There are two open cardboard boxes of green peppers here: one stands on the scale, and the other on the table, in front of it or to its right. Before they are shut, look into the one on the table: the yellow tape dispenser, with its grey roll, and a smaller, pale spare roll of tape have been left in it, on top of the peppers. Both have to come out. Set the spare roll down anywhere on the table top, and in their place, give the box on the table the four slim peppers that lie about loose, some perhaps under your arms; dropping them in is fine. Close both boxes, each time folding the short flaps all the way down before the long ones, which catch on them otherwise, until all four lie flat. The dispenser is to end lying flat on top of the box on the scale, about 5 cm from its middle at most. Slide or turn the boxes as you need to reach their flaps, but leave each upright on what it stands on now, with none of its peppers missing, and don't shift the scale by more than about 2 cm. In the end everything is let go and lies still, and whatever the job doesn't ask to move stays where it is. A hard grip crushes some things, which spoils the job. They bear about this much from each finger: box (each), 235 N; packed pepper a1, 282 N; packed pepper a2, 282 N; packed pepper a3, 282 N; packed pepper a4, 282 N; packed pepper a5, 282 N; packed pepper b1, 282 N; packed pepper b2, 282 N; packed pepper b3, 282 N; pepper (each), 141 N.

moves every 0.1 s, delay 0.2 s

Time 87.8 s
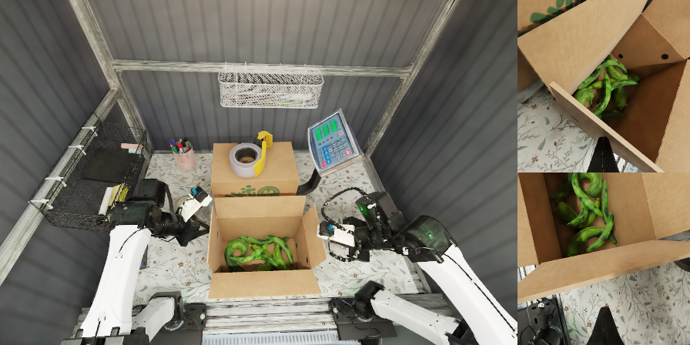C551 R553660314456586525514479597000 L468658325571568520559460430000

R461487514503502505500 L524506511503497499500
R458488514503503504500 L521515512502497500500
R458488515503505506500 L519519513503497500500
R460494514504506506500 L515520513504497500500
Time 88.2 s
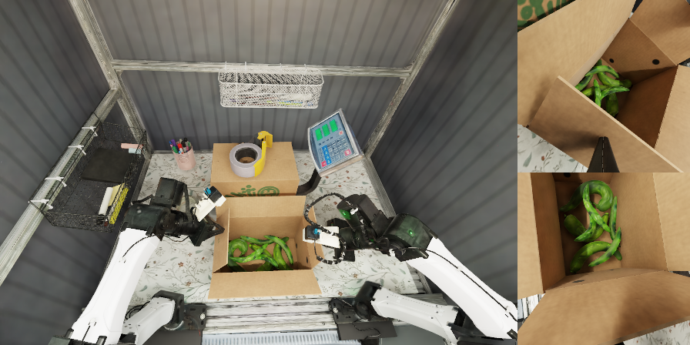C551 R543661314454586521506479598000 L477658324572567517556458428000

R461500514503506506500 L511519513505497500500
R466506512504505506500 L507514513505496500500
R471513512503505505500 L505510512506497500500
R479515510502504504500 L503507511506497501500
